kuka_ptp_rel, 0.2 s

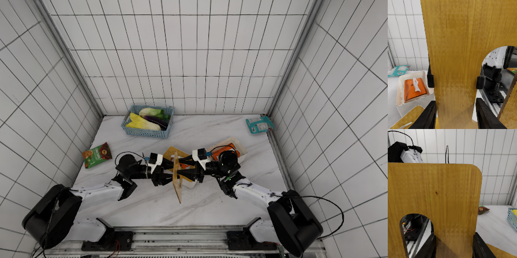R joints 31 76 31 55 -57 9, 208 -9 268, 1 100 10, 100 -1 0, 44. L joints -31 80 27 57 59 -4, 208 8 231, 0 -100 5, -100 0 0, 44. Camera -131 -63 885, 65 0 -76, 0 -100 0

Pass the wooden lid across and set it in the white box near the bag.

R: PTP_REL {A1 0.00, A2 0.00, A3 0.00, A4 -0.11, A5 0.00, A6 0.04}
R: GRIP(0.0)
L: GRIP(63.6)
